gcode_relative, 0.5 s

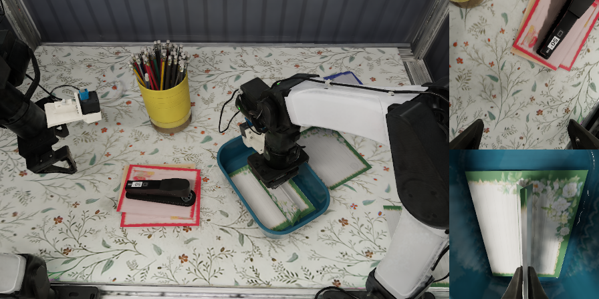R 240 -126 62, -4 -1 -100, 53 -85 -1, 5. L 251 278 159, 10 -23 -97, -91 -42 1, 88. Camera -129 -41 704, 57 3 -82, 2 -100 -2

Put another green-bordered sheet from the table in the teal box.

T1 G91 G1 X0.4 Y0.4 Z1.2 A0.0 B0.0 C0.2 S65.9
T2 G91 G1 X0.0 Y0.0 Z0.0 A0.0 B0.0 C0.0 S89.2
